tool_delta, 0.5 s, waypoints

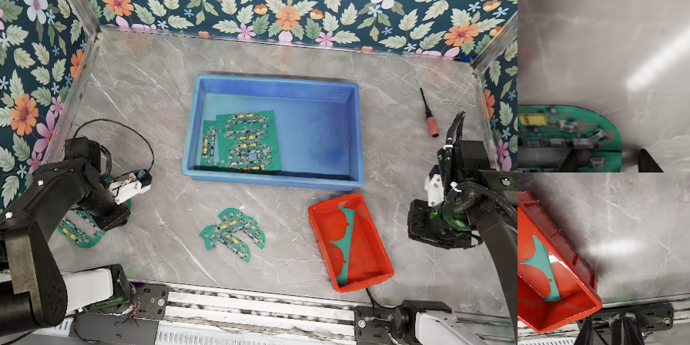R 326 670 149, -1 100 -1, 96 0 -26, 18. L -325 811 226, 1 100 0, 65 -1 -76, 44. Camera 824, 2 92 38, 100 -2 0

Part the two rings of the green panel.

R500500500500500500501 L500497494499499501471
